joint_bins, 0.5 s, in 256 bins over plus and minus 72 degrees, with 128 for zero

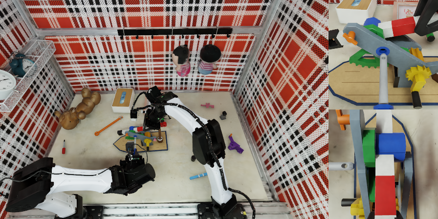R joints 35 122 111 -61 -28 -55, 356 29 150, -4 53 -84, 100 6 0, 16. L joints -72 85 39 -14 -65 -57, 233 74 133, 92 6 -38, 7 -100 0, 10. Camera -133 -64 879, 64 0 -77, -1 -100 -1

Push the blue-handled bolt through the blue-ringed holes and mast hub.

126 126 122 132 127 126 0 128 128 128 128 128 128 0
